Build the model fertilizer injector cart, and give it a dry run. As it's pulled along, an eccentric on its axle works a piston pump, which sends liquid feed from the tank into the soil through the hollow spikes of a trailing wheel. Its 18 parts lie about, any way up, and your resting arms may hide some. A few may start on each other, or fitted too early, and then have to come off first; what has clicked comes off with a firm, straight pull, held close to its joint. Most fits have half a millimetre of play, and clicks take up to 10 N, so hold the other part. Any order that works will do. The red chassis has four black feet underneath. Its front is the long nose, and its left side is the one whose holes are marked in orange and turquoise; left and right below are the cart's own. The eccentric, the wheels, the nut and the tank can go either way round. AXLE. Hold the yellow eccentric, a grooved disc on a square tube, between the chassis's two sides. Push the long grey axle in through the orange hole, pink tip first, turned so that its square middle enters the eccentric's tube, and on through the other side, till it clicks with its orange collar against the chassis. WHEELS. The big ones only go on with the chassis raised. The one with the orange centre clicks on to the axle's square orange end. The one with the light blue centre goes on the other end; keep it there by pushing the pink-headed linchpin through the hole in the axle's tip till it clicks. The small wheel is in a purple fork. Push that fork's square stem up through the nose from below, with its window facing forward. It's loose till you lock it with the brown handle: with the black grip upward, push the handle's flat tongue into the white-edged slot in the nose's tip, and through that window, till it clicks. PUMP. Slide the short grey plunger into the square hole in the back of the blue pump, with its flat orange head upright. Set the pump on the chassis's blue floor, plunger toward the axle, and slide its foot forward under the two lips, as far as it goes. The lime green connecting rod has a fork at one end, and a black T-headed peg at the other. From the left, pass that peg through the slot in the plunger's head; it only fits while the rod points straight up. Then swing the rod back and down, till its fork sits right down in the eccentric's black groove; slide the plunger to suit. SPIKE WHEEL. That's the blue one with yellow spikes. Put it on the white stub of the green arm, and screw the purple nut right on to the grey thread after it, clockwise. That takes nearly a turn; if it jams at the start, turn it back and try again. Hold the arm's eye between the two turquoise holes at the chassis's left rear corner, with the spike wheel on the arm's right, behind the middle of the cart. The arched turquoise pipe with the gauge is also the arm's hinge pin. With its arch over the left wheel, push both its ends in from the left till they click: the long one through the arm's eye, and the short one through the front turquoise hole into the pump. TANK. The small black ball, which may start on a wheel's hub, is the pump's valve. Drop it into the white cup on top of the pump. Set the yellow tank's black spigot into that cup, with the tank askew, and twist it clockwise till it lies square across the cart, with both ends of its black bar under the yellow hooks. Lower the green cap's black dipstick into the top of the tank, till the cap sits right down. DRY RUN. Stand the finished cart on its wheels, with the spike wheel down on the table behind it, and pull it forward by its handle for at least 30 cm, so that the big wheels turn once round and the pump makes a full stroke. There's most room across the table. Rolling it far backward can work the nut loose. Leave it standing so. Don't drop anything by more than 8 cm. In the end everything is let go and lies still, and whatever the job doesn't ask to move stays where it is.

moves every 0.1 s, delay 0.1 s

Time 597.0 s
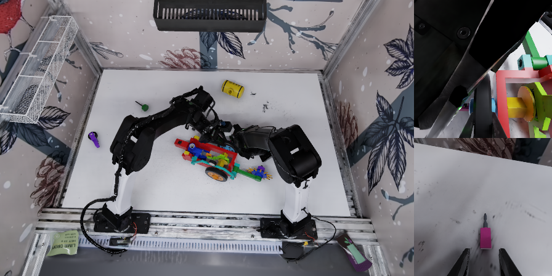C563 R569721351582549530534501406032 L514710347571562467460497408016

R501501498
R501501498
R501501498
R501501498
R500501498
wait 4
